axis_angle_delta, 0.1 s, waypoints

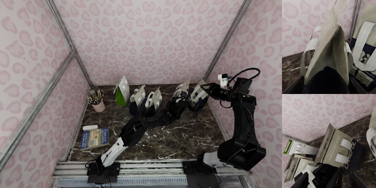R 382 -343 337, 76 50 -42, 9 -71 -70, 59. L 413 -231 201, 89 -41 -21, -42 -91 -3, 65. Camera -110 57 893, 64 0 -77, -1 -100 -1

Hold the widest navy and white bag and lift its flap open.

right position: 0.1 -1.9 -0.8; rotation: -0.95 -0.11 0.28 12.5; gripper: 6.0
left position: 0.6 0.0 -1.0; rotation: -0.58 -0.70 0.40 1.1; gripper: 8.9
